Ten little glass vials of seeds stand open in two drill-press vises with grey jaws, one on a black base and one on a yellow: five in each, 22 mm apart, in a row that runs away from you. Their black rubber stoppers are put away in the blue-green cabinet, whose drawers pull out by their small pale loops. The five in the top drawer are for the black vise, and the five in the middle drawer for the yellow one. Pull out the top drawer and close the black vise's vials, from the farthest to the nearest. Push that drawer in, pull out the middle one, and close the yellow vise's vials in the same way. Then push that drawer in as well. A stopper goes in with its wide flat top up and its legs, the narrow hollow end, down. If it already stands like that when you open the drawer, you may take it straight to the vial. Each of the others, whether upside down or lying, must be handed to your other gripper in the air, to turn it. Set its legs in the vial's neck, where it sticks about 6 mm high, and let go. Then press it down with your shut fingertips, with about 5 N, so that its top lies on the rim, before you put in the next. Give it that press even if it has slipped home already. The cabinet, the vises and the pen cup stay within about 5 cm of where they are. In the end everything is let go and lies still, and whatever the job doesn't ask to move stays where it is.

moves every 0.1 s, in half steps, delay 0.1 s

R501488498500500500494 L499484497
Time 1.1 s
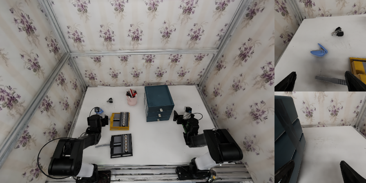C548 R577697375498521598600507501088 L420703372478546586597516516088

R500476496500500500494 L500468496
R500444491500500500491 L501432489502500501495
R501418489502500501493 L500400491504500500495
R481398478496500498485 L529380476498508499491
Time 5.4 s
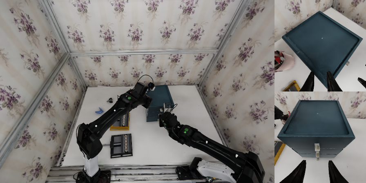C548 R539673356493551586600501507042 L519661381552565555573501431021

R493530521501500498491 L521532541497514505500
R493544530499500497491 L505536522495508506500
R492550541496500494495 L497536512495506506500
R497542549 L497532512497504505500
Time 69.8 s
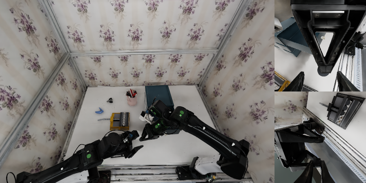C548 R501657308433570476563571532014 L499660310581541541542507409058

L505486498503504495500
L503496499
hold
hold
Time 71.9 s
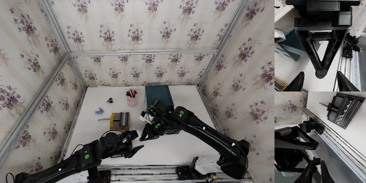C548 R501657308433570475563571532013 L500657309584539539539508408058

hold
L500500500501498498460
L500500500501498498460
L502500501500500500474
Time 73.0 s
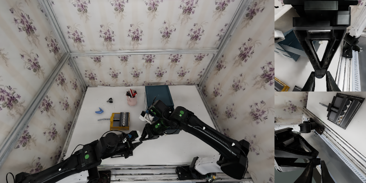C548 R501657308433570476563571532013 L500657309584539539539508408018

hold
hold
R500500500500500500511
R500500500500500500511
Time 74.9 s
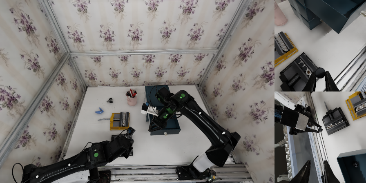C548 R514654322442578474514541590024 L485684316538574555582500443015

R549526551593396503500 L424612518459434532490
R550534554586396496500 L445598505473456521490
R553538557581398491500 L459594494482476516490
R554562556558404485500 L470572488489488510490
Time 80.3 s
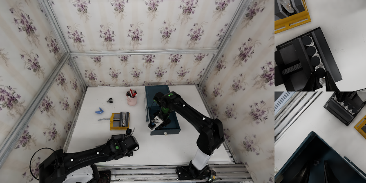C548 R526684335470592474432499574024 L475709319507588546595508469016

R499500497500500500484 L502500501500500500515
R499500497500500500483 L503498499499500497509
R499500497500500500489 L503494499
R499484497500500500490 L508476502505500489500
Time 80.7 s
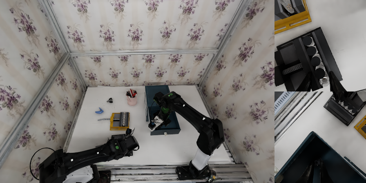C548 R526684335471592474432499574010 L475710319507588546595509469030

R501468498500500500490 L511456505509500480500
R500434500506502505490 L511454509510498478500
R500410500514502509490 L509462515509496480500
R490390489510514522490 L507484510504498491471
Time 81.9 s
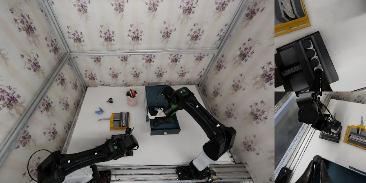C548 R517658326431562462470523593010 L476707320511587548595505470000

R455472477344572503490 L465552466477502520500
R460470486368566505490 L465548466478502519500
R465468495398558510490 L466542469481502518500
R470456499435548516490 L464542468481502518500
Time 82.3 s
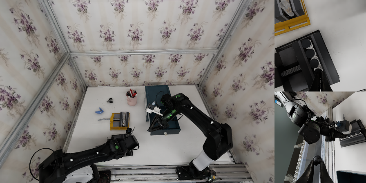C548 R512660321418535455500580560010 L476709320509588547595506470000

R471446506457542522490 L466542469481502518500
R468450512464536521490 L466542469481502518500
R466458515465534519490 L466542469481502518500
R463458514458540520490 L466542469481502518500
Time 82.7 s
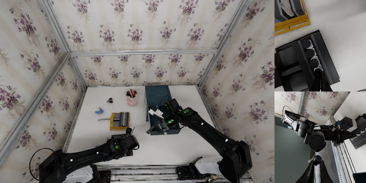C548 R510658318409522466508592539010 L476709320509588547595506470000

R460452510452548522490 L466542469481502518500
R459444508449556525490 L466542469481502518500
R459438508446564526490 L464542468481502518500
R464430512454562527490 L464542468481502518500
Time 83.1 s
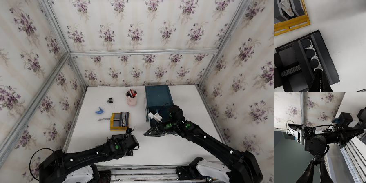C548 R505661314404515477513598512010 L476709320509588547595506470000

R472424522464556530490 L466542469481502518500
R484426539483544527490 L466542469481502518500
R495444540494534522490 L464542468481502518500
R499456530503524517490 L466542469481502518500
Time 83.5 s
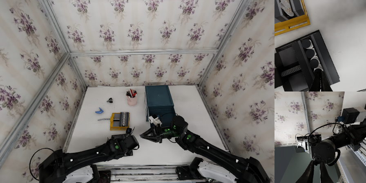C548 R502656314401508493508599492010 L476709320509588547595506470000

R501462522509516515490 L466542469481502518500
R501464516511512514490 L464542468481502518500
R502464514513510515490 L466542469481502518500
R502468510512508512490 L466542469481502518500
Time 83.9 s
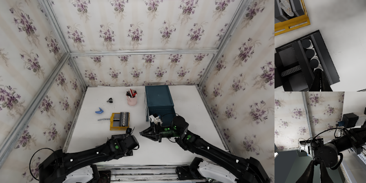C548 R501654316400506498506599491010 L476709320509588547595506470000

R502474505510504511490 L466542469481502518500
R501482503507502508490 L464542468481502518500
R501490503505500504490 L464542468481502518500
L464542468481502518500
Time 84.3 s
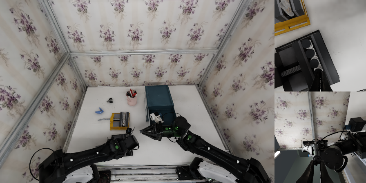C548 R502651316400501500501600495010 L476709320509588547595506470000

L466542469481502518500
L464542468481502518500
L464542468481502518500
L464542468481502518500
L466542469481502518500
L464542468481502518500
L464542468481502518500
L471528473484502515500
L474514479488500512500
L482482487492500507500
L491450496498498504500
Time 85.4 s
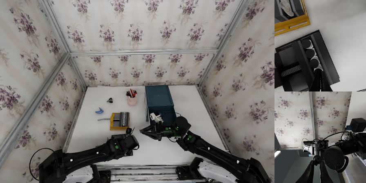C548 R502651316400501500501600496010 L476708320509588547595506469000

L493404490509506491514
L502364490523514478508
L507356485541528459515
L512368484555540453508
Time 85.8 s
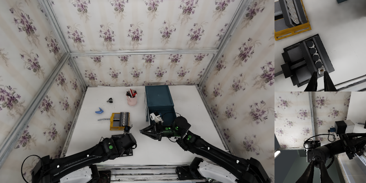C548 R501651316400501500501600495010 L477691318523581553593497464012

L516392485564546448519
L525408489568550448513
L538404493572552443512
L550388492576554436506
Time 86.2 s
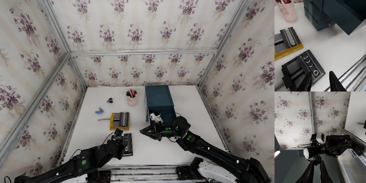C548 R501651316400501500501600495010 L477678315557550565579487441033

L560376490578558432516
L561360486580560427513
L570356482576560431506
L573354474571558436500
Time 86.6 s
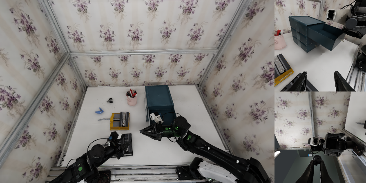C548 R501651316400501500501600495010 L484668317578512561562488423048

L578366479558546450500
L574384488544532461500
L557398496534520469500
L547402498529512471500
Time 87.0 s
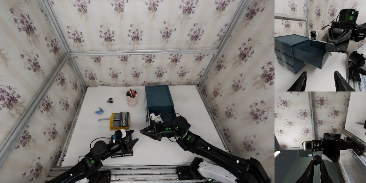C548 R501651316400501500501600495010 L496662319588495547547493412048

L531404495525508474500
L520414494522506477500
L507428494518504480500
L504442495514502484500
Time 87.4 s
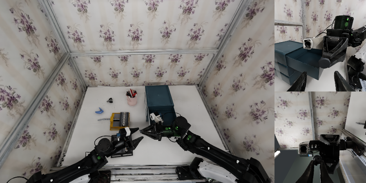C548 R501651316400501500501600496010 L501657319589488544544495410048

L503452495512502488500
L503454495511502490500
L503456493509502489500
L503458493509504489500
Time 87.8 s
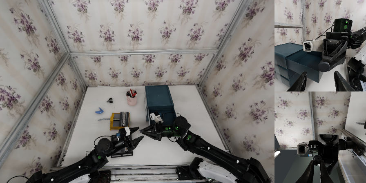C548 R501651316400501500501600496010 L501655319589486544544496410048

L501466494509502491500
L499480497505502494500
L501492498
L500496500
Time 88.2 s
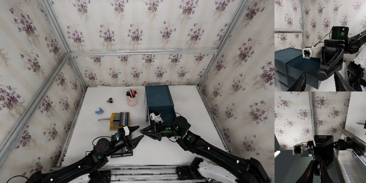C548 R501651316400501500501600496010 L501650319588480543543497410048

hold
hold
hold
hold
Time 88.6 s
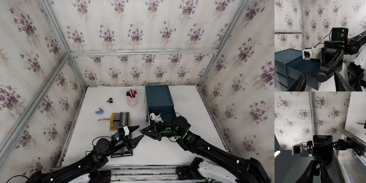C548 R501651316400501500501600496010 L501650319588480542543498410048

L499502497
L497500497
L497502497
hold
L500506500
L499508502
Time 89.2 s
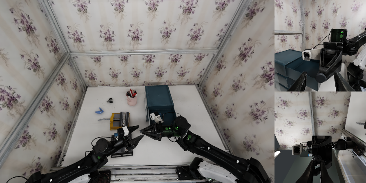C548 R501651316400501500501600496010 L501649318588479542543498410048

L499508502
L500506500
L500504500
hold
hold
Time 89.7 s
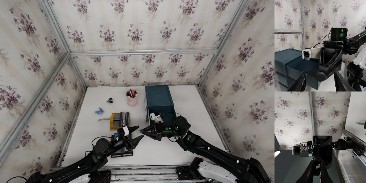C548 R501651316400501500501600496010 L501650318588480542543498410048

hold
hold
hold
R500500500500500500506 L500500500500500500465
L500500500500500500465
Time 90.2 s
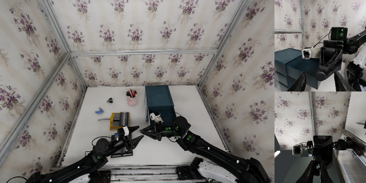C548 R501651316400501500501600496010 L501650318588480542543498410032

L500500500500500500482
L499500502502498501494
L499500502502498501494
L499500502502498501494
R499502497500500500514 L499500502502498501504
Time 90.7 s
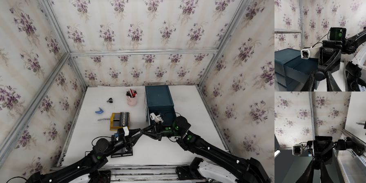C548 R502651316400501499501600496011 L501650318589480541541497409019

R499500497500500500514
R499500497500500500509
hold
hold
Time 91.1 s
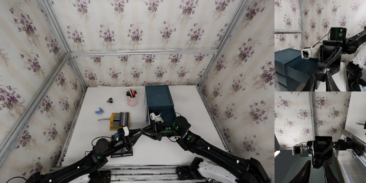C548 R502651316400501500501600496023 L501650318589480542542498409016

hold
R516502499 L487504494
R531502499 L475506488
R550504497504504491507 L456518480494498504500
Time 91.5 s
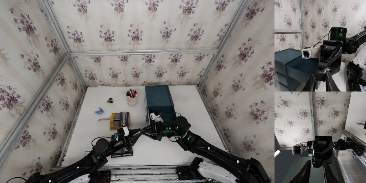C548 R503650317400500500500600497023 L499648317588479542542498409016

R562516495507508481507 L446540479488496512500
R563532492519518458500 L449580487464486534500
R561538493528526438500 L460612497442478555500
R559546496539536421506 L468636507423470572490
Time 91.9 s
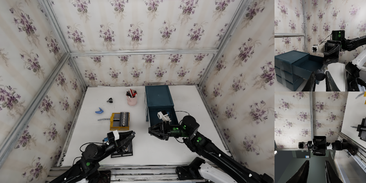C548 R512647316401510509510599507030 L490648313586484548548496412016

R562568504543546407506 L468646512412464581490
R567600507543552397500 L460652515410458584486
R578614516546560391500 L456656515409454588486
R590618528550566391506 L450652508410452586486
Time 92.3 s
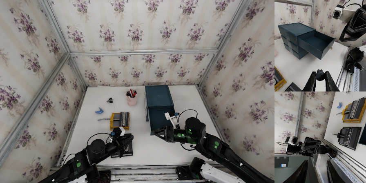C548 R517650311413539531547585524035 L488662315575535556564484425015

R601614540557570392506 L445638501413452583490
R606610551564574395500 L439628494417452579490
R610602553569576398500 L437620489418454577490
R604582550567570412500 L436624486425456571490
